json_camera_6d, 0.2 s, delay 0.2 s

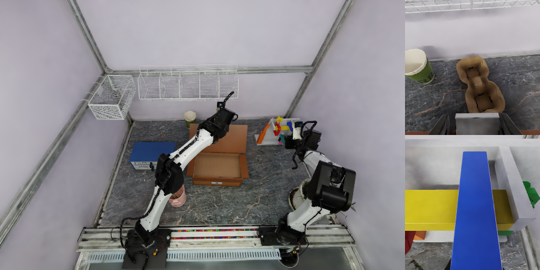R 490 15 945, -1 -34 94, 100 -2 1, 28. L 85 -73 903, 4 -30 95, 100 5 -3, 49. Camera 888, -1 -63 -77
{"right": {"position": [0.490, 0.015, 0.945], "rotation": [-0.016, -0.940, -0.340, 1.000, -0.020, 0.007], "gripper": 0.028}, "left": {"position": [0.085, -0.073, 0.903], "rotation": [0.039, -0.953, -0.300, 0.998, 0.049, -0.028], "gripper": 0.049}}

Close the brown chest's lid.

{"right": {"position": [0.491, 0.014, 0.945], "rotation": [-0.012, -0.940, -0.340, 1.000, -0.016, 0.010], "gripper": 0.028}, "left": {"position": [0.087, -0.079, 0.904], "rotation": [0.024, -0.950, -0.311, 0.999, 0.037, -0.037], "gripper": 0.035}}
